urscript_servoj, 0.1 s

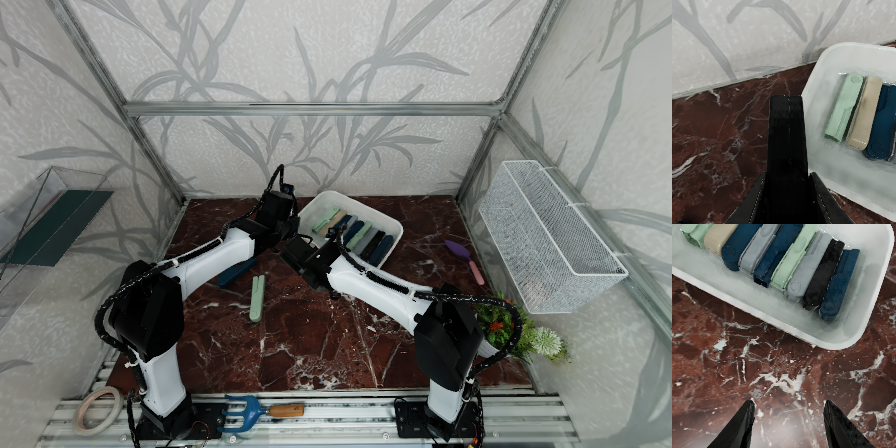R joints 49 107 89 -61 34 53, 323 -74 140, 52 -24 -82, -17 -97 18, 47. L joints -29 112 88 -17 -20 -7, 502 89 158, 78 -5 -62, -16 -98 -12, 30. Camera -47 -60 795, 64 0 -77, -1 -100 0
servoj([0.8626, 1.8607, 1.5514, -1.0642, 0.5969, 0.9169]) # right
rq_move(129) # right
servoj([-0.5071, 1.9616, 1.5427, -0.2923, -0.3419, -0.1302]) # left
rq_move(174) # left

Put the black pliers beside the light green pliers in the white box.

servoj([1.0127, 1.7525, 1.3588, -0.8255, 0.5849, 0.8831]) # right
rq_move(128) # right
servoj([-0.4938, 2.2053, 1.9033, -0.4031, -0.2369, 0.1537]) # left
rq_move(193) # left
